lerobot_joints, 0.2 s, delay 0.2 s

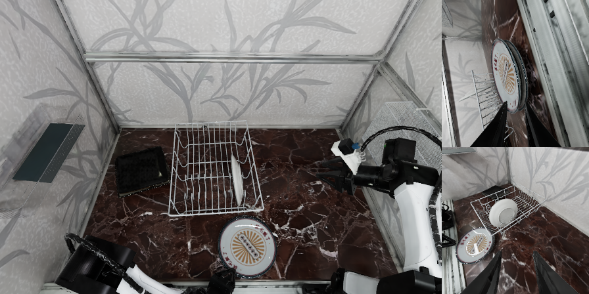R joints -18 71 75 -67 -56 -58, 283 -250 296, 49 72 -49, 82 -57 -1, 47. L joints -108 82 27 -10 -54 26, 50 26 58, 69 -49 -53, -47 25 -85, 28. Camera -117 65 882, 64 -1 -77, 0 -100 1
{"right_j1.pos": -18.0, "right_j2.pos": 71.4, "right_j3.pos": 75.1, "right_j4.pos": -66.5, "right_j5.pos": -56.5, "right_j6.pos": -57.8, "right_grip.pos": 50, "left_j1.pos": -108.3, "left_j2.pos": 82.3, "left_j3.pos": 27.5, "left_j4.pos": -9.7, "left_j5.pos": -54.1, "left_j6.pos": 26.4, "left_grip.pos": 29}

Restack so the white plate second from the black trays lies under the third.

{"right_j1.pos": -18.0, "right_j2.pos": 71.4, "right_j3.pos": 75.1, "right_j4.pos": -66.5, "right_j5.pos": -56.5, "right_j6.pos": -57.8, "right_grip.pos": 50, "left_j1.pos": -107.1, "left_j2.pos": 83.8, "left_j3.pos": 26.5, "left_j4.pos": -3.7, "left_j5.pos": -52.6, "left_j6.pos": 28.3, "left_grip.pos": 29}
